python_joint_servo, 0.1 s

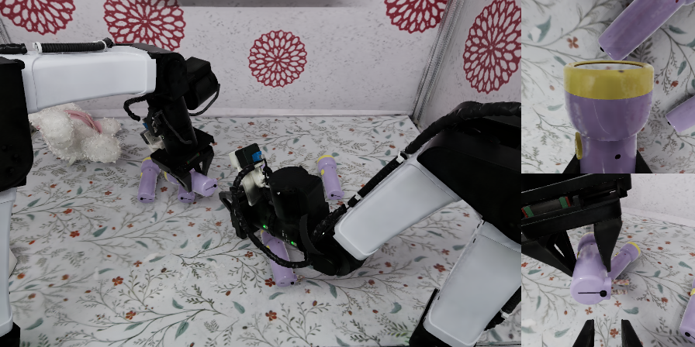R joints 49 91 24 51 7 7, 283 -11 121, 73 64 -26, 64 -76 -6, 20. L joints -34 116 100 -67 5 -82, 334 60 114, 6 -14 -99, 73 -67 14, 36. Camera -190 -38 574, 76 -5 -65, -5 -100 1
right.servo_j([0.850, 1.595, 0.425, 0.889, 0.129, 0.120])
right.gripper.move(0.020)
left.servo_j([-0.600, 2.026, 1.740, -1.173, 0.091, -1.430])
left.gripper.move(0.036)

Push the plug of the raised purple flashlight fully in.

right.servo_j([0.850, 1.596, 0.425, 0.893, 0.128, 0.119])
right.gripper.move(0.019)
left.servo_j([-0.609, 2.026, 1.741, -1.172, 0.091, -1.428])
left.gripper.move(0.000)
